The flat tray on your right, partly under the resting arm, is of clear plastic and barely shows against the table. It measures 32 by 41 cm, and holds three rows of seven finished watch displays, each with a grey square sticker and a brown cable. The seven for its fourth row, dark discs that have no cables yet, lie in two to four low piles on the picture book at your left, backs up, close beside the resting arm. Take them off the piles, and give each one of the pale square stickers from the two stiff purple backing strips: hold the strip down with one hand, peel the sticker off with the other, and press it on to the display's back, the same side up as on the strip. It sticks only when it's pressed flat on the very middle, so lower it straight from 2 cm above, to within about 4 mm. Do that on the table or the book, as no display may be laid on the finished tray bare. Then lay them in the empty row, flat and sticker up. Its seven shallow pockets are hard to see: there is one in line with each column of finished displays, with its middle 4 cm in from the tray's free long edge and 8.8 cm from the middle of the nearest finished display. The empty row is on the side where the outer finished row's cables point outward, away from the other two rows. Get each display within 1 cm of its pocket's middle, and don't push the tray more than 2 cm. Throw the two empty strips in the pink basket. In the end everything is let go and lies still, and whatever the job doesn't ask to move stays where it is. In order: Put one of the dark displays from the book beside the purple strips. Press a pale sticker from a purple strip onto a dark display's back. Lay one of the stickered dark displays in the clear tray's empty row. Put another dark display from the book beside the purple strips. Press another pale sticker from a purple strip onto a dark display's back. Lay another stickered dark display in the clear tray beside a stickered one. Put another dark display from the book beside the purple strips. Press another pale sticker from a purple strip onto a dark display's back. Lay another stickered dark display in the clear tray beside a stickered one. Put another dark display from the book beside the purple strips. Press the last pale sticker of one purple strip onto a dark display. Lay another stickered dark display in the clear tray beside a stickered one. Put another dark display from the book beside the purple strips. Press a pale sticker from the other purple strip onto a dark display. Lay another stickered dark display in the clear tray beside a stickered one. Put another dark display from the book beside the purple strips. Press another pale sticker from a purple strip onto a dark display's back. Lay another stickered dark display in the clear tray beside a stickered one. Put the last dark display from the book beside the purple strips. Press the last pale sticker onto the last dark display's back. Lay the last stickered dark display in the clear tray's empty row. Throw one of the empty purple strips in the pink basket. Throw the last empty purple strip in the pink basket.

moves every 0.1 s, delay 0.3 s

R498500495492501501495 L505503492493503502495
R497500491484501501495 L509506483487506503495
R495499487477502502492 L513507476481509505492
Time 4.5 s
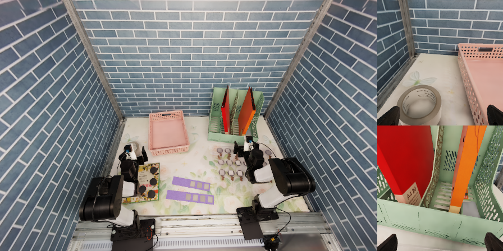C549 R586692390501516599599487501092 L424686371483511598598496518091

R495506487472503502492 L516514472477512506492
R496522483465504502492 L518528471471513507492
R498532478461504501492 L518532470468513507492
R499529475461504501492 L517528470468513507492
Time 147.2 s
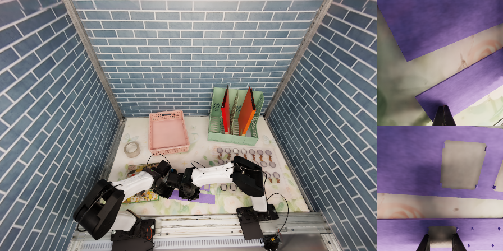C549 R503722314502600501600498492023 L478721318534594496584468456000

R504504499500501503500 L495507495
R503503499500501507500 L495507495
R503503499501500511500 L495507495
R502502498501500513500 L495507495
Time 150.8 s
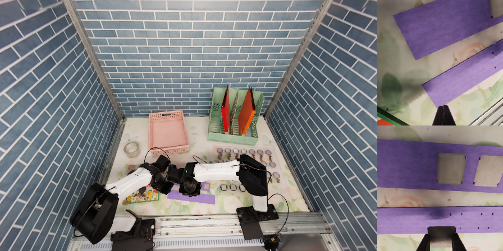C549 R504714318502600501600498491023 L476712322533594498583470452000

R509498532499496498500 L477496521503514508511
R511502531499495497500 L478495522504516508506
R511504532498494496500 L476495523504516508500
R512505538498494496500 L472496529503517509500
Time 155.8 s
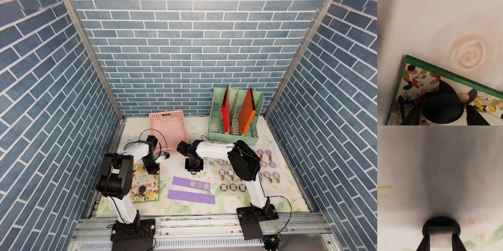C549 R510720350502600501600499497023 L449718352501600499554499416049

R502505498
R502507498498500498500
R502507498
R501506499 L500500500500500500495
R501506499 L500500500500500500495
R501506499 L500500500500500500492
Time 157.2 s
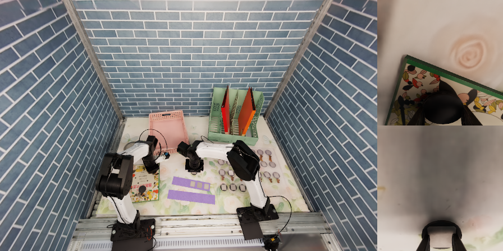C549 R510721350502600500600498497023 L449718352501600499554499416038

R501502499 L500496500
R501498499 L500493500
R500491499 L500483500
R500485500500500500500 L500473500
R499478500 L500466502
R498471501501500501500 L501462504
R497472502 L501470503
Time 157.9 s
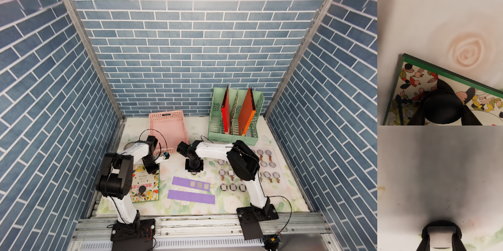C549 R510721350503600500600497497023 L449718351501600498554497416038

R497475503502500503500 L500480501
R498479502502500503500 L500487500
R497480502503500503500 L500489502
R497480503503500503500 L501489503
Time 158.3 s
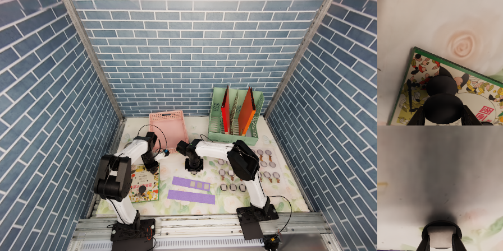C549 R511719350504600498600496497023 L449711352501600498554498416038

R497480503503500503500 L501489504
R497480504503500503500 L501489505
R496482504503500503500 L501491505
R497488503502500503500 L500495503
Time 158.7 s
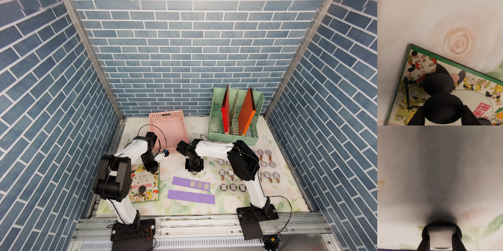C549 R511719349505600498600495497023 L449710351501600497554497416038

R499496501 L500500500
hold
R501503500
R501503500
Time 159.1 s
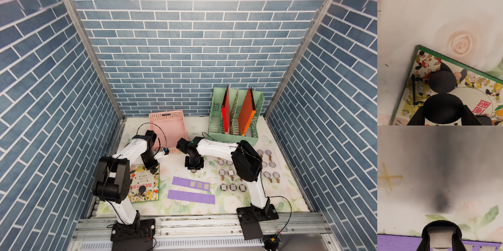C549 R510714350501600500600499497023 L449707353501600499554499416038

R501503500
R501503500
R501503500
R501503500
R501503499
R501503500
R501503500
R513502496 L513501499500498500500
R525502492 L526502499499496500500
R537499489 L538502499500493500500
R537491492503499503500 L545502500500492500500
R534489494504498504500 L545503502499489500500
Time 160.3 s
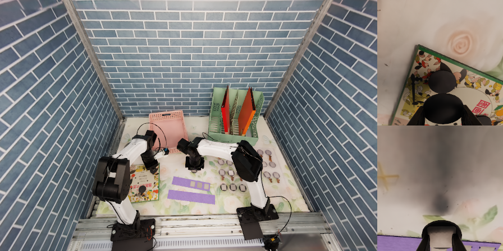C549 R512715349503600499600497496023 L450707352501600499554499416038

R533491494503497504500 L545504503499488500500
R535494494503497503500 L544505502499487501500
R537495493502497502500 L544505500498487501500
R537495492502497502500 L544504500498487501500
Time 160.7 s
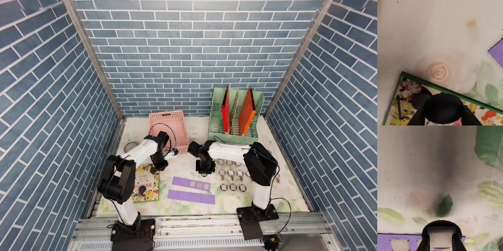C549 R527715344504600498600496495023 L465707352502600501557500418038

R536495492502497502500 L544504500498486501500
R537496491502497502500 L543505499498487501500
R538496491502497502500 L544505498498487501500
R539496491502497502500 L543506497498487501500
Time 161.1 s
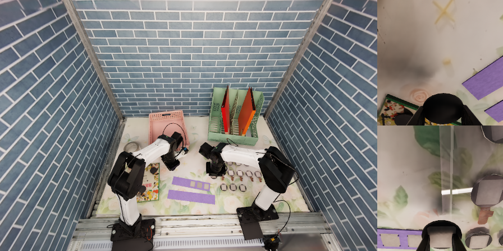C549 R540714341504600499600496495023 L480708353502600501563500423038

R538496491502496502500 L543506497498487501500
R539497489501496501500 L542509497498487502500
R540498487500495500500 L542513498498488502500
R542498485499495500500 L541516497497488502500
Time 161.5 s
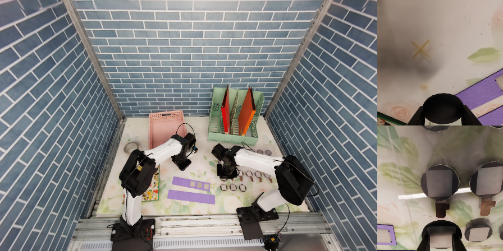C549 R554713337502600500600498494023 L494708353502600502570500428038

R542498484499495499500 L527523497497490502500
R542498484499494499500 L514529497498492502500
R541499483498493499500 L504533498498493502500
R542500482498493499500 L502530498498495502500
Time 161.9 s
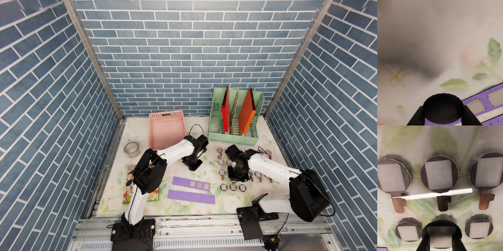C549 R568712334501600502600499493023 L508710353502600502576499434038

R539501482497492499500 L501526499498497502500
R534501484498491500500 L501520499
R526501487498491500500 L500516499
R516507490498491500500 L499515498
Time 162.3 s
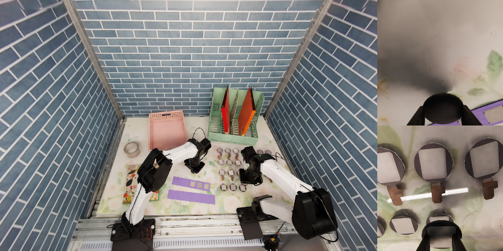C549 R582712330501600503600499491023 L510716352501600500579499438038

R508512493498491501500 L498515497
R504514495499493501500 L498514497498499502500
R503512500500495501500 L498514497498499502500
R503510503501497500500 L498513496498499502500
